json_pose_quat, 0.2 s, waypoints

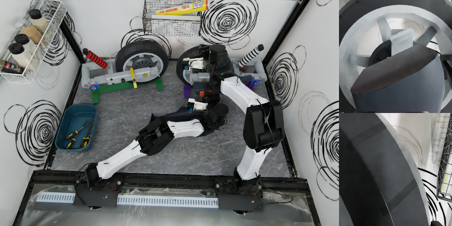R 550 -143 260, 93 22 -30, 27 14 95, 58. L 424 -173 140, 98 22 1, -1 1 100, 57. Camera -130 -11 886, 49 2 -87, 3 -100 0
{"right": {"position": [0.550, -0.143, 0.260], "rotation": [0.385, 0.473, 0.651, 0.451], "gripper": 0.058}, "left": {"position": [0.424, -0.173, 0.140], "rotation": [0.446, 0.437, 0.553, 0.552], "gripper": 0.057}}

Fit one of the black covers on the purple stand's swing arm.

{"right": {"position": [0.543, -0.146, 0.245], "rotation": [0.369, 0.484, 0.668, 0.427], "gripper": 0.018}, "left": {"position": [0.441, -0.176, 0.147], "rotation": [0.463, 0.466, 0.530, 0.537], "gripper": 0.016}}
